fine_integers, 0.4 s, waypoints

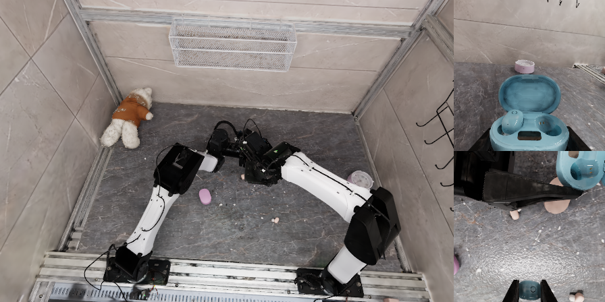R 300 -63 134, 29 6 -95, -1 -100 -7, 19. L 417 -98 98, -15 -99 3, -98 15 10, 59. Camera -84 40 869, 55 1 -83, 5 -100 3
30032,-6306,13400,-30405,312,-4556,1924,41708,-9789,9799,11297,-11784,10344,5919

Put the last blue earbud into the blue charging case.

38257,-10381,16900,-29756,-183,-11138,1596,41565,-9803,9510,11309,-11822,10269,4894
